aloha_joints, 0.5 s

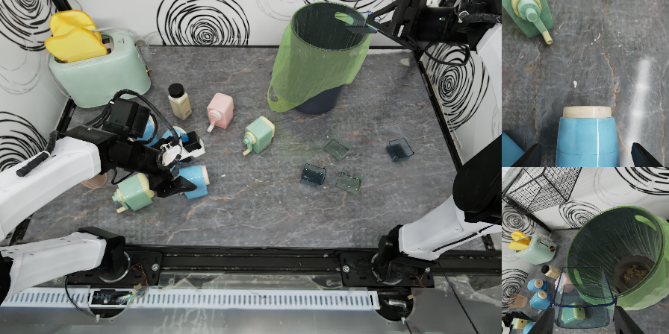R joints -12 90 90 -41 -51 8, 419 -257 325, 63 66 -41, 36 -71 -60, 53. L joints -16 65 35 -36 33 51, 203 150 85, 16 -61 -78, -97 -26 0, 78. Camera -129 -1 703, 49 0 -87, 1 -100 0
[-0.286, 1.138, 0.605, -0.630, 0.572, 0.890, 0.84, -0.211, 1.567, 1.574, -0.715, -0.887, 0.140, 0.58]

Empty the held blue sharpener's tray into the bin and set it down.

[-0.434, 1.178, 0.833, -0.684, 0.458, 0.607, 1.00, -0.337, 1.373, 1.382, -0.837, -0.931, -0.110, 0.54]
